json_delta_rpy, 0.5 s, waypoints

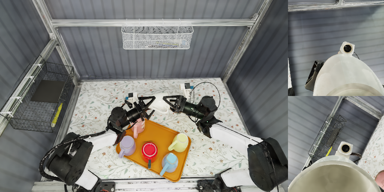R 329 -48 292, 39 92 7, 44 -12 -89, 81. L 325 9 271, 46 -87 16, -12 12 99, 97. Camera -118 60 882, 63 -1 -78, -2 -100 -1

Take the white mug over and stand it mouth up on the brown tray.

{"right": {"position": {"x": -4.4, "y": -10.1, "z": -15.8}, "rotation": {"roll": -18.3, "pitch": -1.8, "yaw": -1.3}, "grip": 0.41}, "left": {"position": {"x": -31.4, "y": 52.7, "z": -43.0}, "rotation": {"roll": 9.2, "pitch": 7.3, "yaw": -1.5}}}
